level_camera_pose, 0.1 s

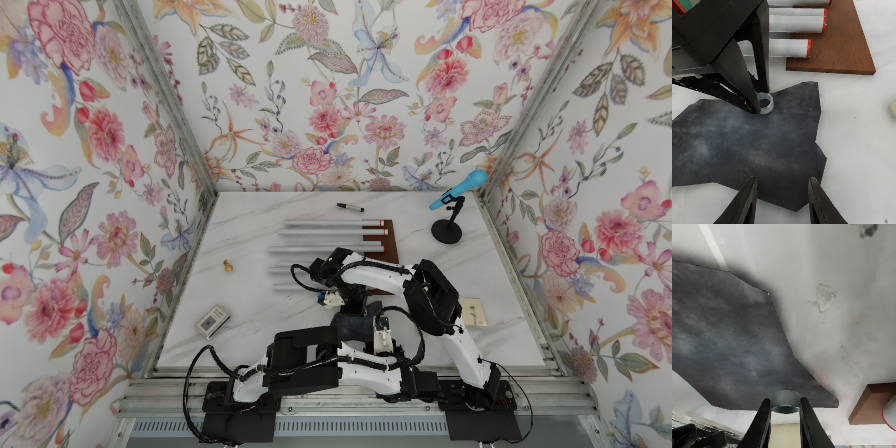R 80 856 358, 34 94 -7, 19 0 98, 20. L 115 848 273, -7 59 81, 100 1 8, 37. Camera 887, 0 77 63, 100 0 0
R520714340534594493519500598020 L529712318493559581600501508037

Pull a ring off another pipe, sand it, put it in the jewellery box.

R520715340533594494519500598000
